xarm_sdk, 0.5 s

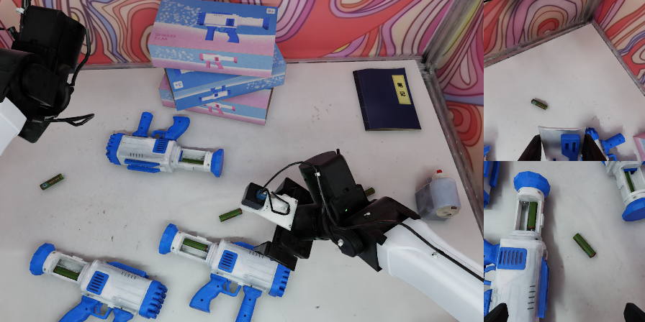R 265 -79 120, 25 59 -77, 94 -33 5, 92. L 413 308 278, 43 54 -72, 87 -47 16, 34. Camera 20 -17 795, 49 -3 -87, -3 -100 2
right.set_servo_cartesian([264.5, -79.3, 120.2, 176.1, -39.9, 73.4])
right.set_gripper_position(846)
left.set_servo_cartesian([412.7, 307.8, 278.2, 167.6, -42.1, 69.7])
left.set_gripper_position(310)

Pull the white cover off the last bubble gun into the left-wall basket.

right.set_servo_cartesian([270.8, -140.0, 98.9, 180.8, -27.2, 82.2])
right.set_gripper_position(850)
left.set_servo_cartesian([449.4, 358.1, 324.0, 166.3, -55.8, 70.3])
left.set_gripper_position(0)
